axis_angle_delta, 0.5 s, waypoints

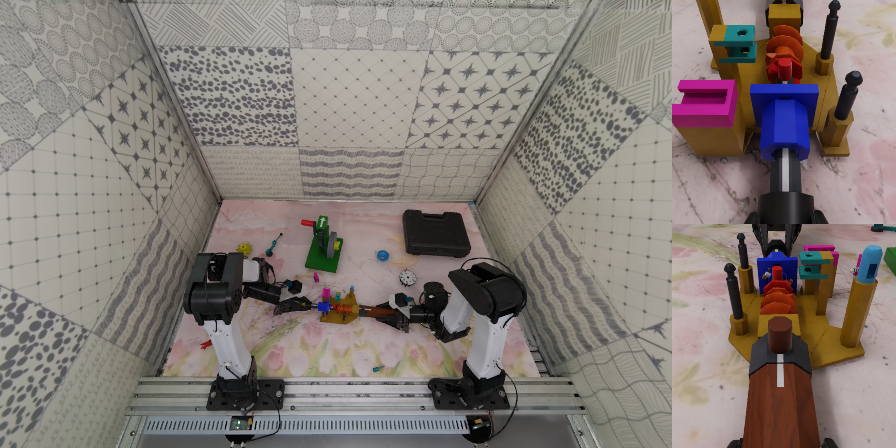R 222 -83 24, 12 96 -27, 99 -13 -1, 32. L 247 164 31, -10 -88 -47, -99 11 0, 24. Camera -116 76 888, 64 -1 -77, 0 -100 2

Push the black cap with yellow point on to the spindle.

right position: -0.3 0.1 -0.7; rotation: -0.56 0.83 0.03 1.9; gripper: 0.0
left position: -0.2 -0.7 0.6; rotation: -0.97 0.24 -0.03 2.5; gripper: 0.0
